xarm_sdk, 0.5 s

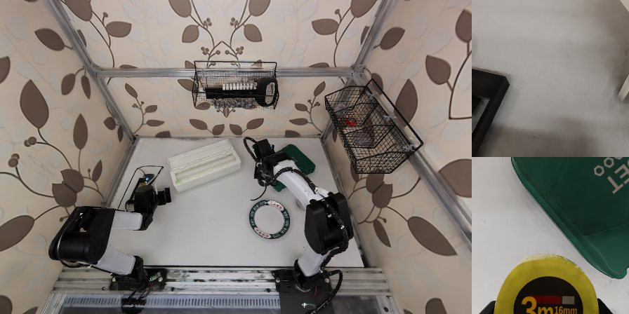R 384 -189 138, 43 -6 -90, -17 -99 -2, 55. L 358 312 45, 82 14 -55, 14 -99 -3, 93. Camera -111 -70 881, 62 1 -78, 1 -100 -1
right.set_servo_cartesian([383.8, -188.7, 137.9, -178.9, -25.7, -10.3])
right.set_gripper_position(504)
left.set_servo_cartesian([358.0, 312.2, 45.0, -176.8, -56.3, 5.6])
left.set_gripper_position(850)

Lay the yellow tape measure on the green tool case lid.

right.set_servo_cartesian([500.9, -257.1, 110.2, -179.4, -26.5, 0.3])
right.set_gripper_position(128)
